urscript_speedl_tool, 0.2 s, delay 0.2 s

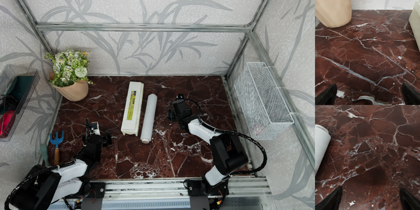R 146 899 536, 0 71 70, 100 -2 3, 87. L -298 927 414, -15 45 88, 99 3 15, 95. Camera 991, 2 84 54, 100 -3 0

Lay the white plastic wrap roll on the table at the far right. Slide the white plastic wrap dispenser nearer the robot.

speedl(in_tool([0.010, -0.099, 0.002, 0.05, -0.43, 0.12]), a=5) # right
rq_move(23) # right
speedl(in_tool([-0.017, 0.112, -0.060, -0.24, 0.10, -0.03]), a=5) # left
rq_move(0) # left
